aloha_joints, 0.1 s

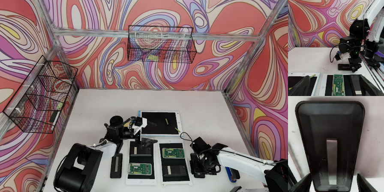R joints 31 79 34 -45 0 34, 159 -211 14, -1 -1 -100, -6 -100 1, 74. L joints -20 94 38 55 71 1, 279 35 215, -2 -100 -1, -100 2 1, 79. Camera -87 114 894, 66 -4 -75, -3 -100 3
[-0.356, 1.645, 0.660, 0.961, 1.243, 0.026, 0.88, 0.548, 1.383, 0.593, -0.786, 0.005, 0.591, 0.81]

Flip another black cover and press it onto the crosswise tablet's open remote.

[-0.356, 1.645, 0.660, 0.959, 1.243, 0.026, 0.88, 0.547, 1.392, 0.611, -0.792, -0.001, 0.586, 0.82]
